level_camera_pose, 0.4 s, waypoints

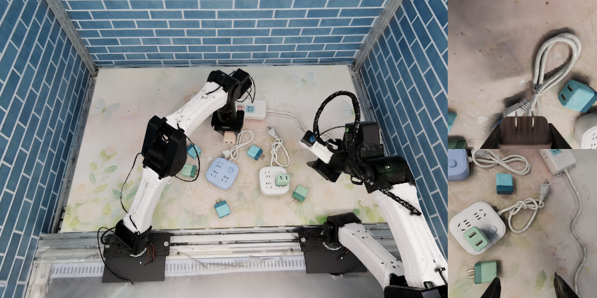R 277 711 343, -32 81 50, 57 -26 78, 48. L 32 812 486, 12 99 -6, 98 -13 -14, 40. Camera 901, 1 89 46, 100 -1 0
R569678336468581550557474578048 L508703372512599494598487486040

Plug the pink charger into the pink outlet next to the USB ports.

R557679330451575545511453588047 L519693353533590472593464496000
